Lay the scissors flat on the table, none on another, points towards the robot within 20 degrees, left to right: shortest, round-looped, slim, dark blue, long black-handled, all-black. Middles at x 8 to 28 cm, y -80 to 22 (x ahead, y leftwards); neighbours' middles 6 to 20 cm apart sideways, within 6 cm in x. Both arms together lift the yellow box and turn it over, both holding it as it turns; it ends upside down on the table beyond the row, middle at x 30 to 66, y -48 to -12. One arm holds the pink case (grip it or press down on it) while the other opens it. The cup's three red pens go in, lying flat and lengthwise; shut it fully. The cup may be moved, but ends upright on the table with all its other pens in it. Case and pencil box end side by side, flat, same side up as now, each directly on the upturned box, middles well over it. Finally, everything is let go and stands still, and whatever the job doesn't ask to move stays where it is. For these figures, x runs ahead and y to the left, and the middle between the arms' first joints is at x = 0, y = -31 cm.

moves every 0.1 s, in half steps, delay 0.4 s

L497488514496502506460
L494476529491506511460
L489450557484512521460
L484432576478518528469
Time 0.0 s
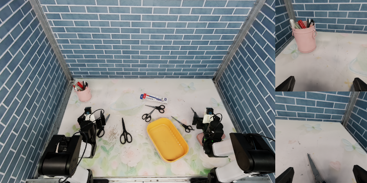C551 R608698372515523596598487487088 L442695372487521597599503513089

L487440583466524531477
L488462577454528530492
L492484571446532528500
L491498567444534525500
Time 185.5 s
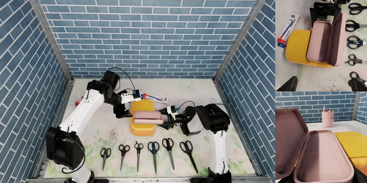C551 R538706369400502505505503600073 L499668362558581512511506401080

L403506518497488534495
L405506520495488535495
L403508520495486535495
L403510518495486535495
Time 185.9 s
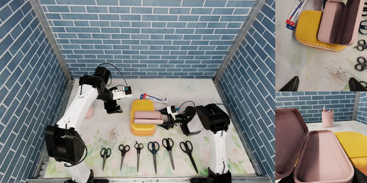C551 R538706369400502505505503600073 L485668367546587516518509402075

L403510516495486535495
L403508518493486535495
L403510520493486535495
L403510518493486535495
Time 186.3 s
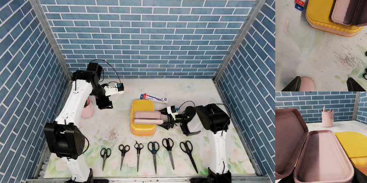C551 R538706369400502505505503600073 L471668373532593520525512404069

L403514516491486535495
L403514516491486535495
L405514518491488533495
L405520516489488533495
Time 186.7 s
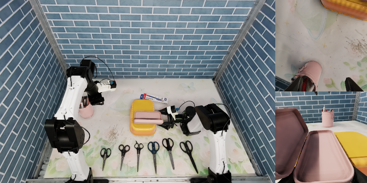C551 R538706369400502505505503600073 L458669379517596522531516406064

L405522516488488531495
L409522515488488531495
L434516505490492523495
L442514503490492521495
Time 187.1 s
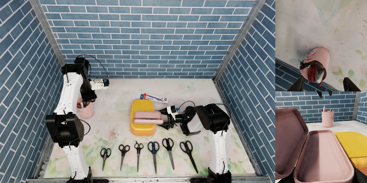C551 R538706369400502505505503600073 L444671384502598521536519409058

L450512500489494519495
L448512502489494519495
L458512497489496515495
L473518490487498511495
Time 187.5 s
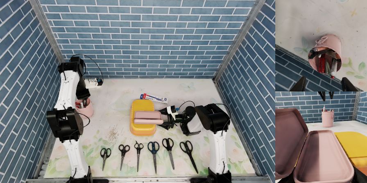C551 R538706369400502505505503600073 L431675389489598518540521411052

L485520487487500507495
L491522485484500505495
L493524485484500505495
L493522485484500505495
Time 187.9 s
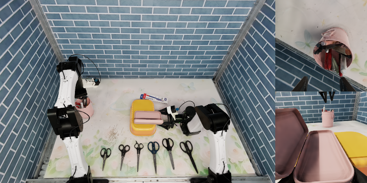C551 R538706369400502505505503600073 L426677391484597517542522412047

L493518485488500505495
L493518487490500505495
L493516487492500505495
L495514484492500505495
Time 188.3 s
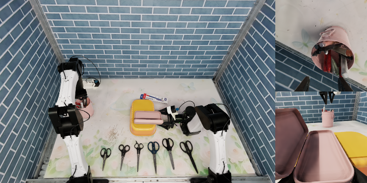C551 R538706369400502505505503600073 L425680391484598513542519411042

L493508487492500505495
L493500489494500506495
L493498489494500506495
L493498489496500506500
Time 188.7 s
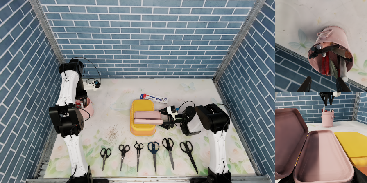C551 R538706369400502505505503600073 L425683391484598510542516411037

L495498490
L497498492
L500496494
L502496496
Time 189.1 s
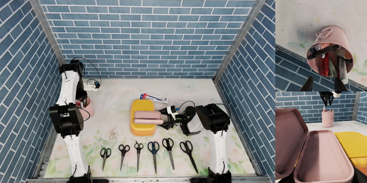C551 R538706369400502505505503600073 L425683391483598509542516411031

L502496496
L502494496
L502492498
L502490500
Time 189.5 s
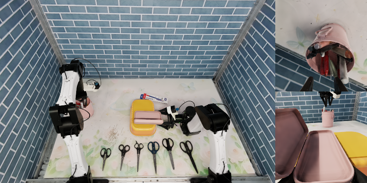C551 R538706369400502505505503600073 L424684390482598508542515411031

L502490500
L500492500
L500494500
hold
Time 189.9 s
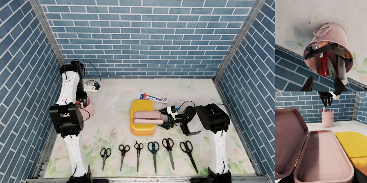C551 R538706369400502505505503600073 L424684389482598507542515410031

hold
hold
L496514502496496500500
L492524503492492501500
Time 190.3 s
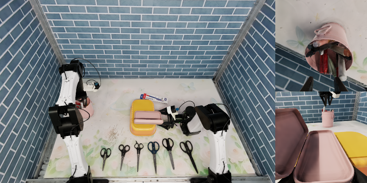C551 R538706369400502505505503600073 L424683389482598509542516411031

L490534505490488503500
L491546507486484503500
L492550505486486501500
L494544500488490499500
L494544498490494499500
L494548498492496499500
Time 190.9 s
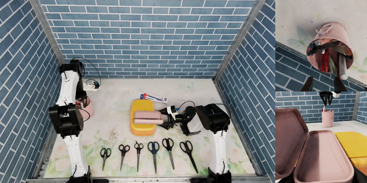C551 R538706369400502505505503600073 L424683390481598508543516411031

L492560499492496499500
L488562501494496500500
L487552507
L487542509
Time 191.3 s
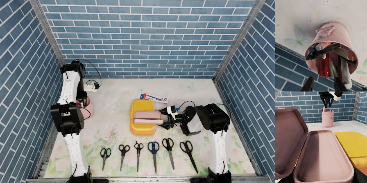C551 R538706369400502505505503600073 L423686390480598505546514412031

L487534509
L489526507
L490522505
L490522505
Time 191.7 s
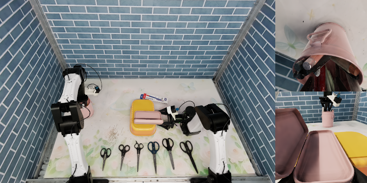C551 R538706369400502505505503600073 L423694389480598501546510412031

L490526501
L490526501
L490520501
L492512503
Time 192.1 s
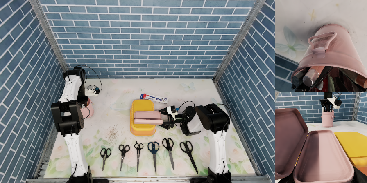C551 R538706369400502505505503600073 L422697390480598502547511412031

L492508503
L494506502
L494506502
L494506500500498500495
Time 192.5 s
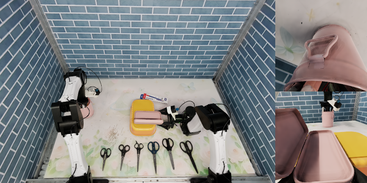C551 R538706369400502505505503600073 L422700390480598501547511412031

L494506502500498500495
L494506500500498500493
L498506500498500500493
L500506498498500500493
L502506498498500500493
L502506498498500498493
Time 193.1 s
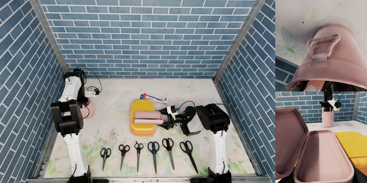C551 R538706369400502505505503600073 L421700390480598502548512413026

L502506498498500498493
L502506498498500498495
L502506498498500500495
L500506498498500500506
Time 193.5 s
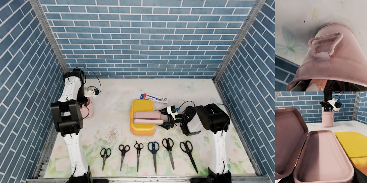C551 R538706369400502505505503600073 L420700391480598502548512413018

L500506498
L502506498
L502506498
L502506498
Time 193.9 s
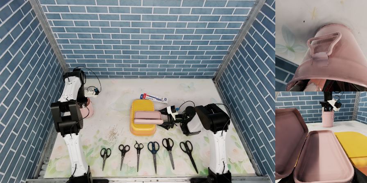C551 R538706369400502505505503600073 L421700391480598502548512413018

L502506498
L502506498
L502506498
L502504500
L493488493
L487470485
L478454478
L472438472
L470424472504500502500
L472412474510500501500
L482420481512502503500
L489428489512502503500
L496440494512502503500
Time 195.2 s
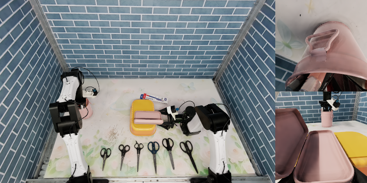C551 R538706369400502505505503600073 L418699388480598499548509413018

L498452498510502501500
L496454498510500501500
L496454498510500503500
L496456500510500503500
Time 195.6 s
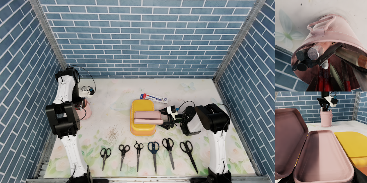C551 R538706369400502505505503600073 L415694385480598499548509413018

L498466502508500501500
L498482504
hold
L500508500
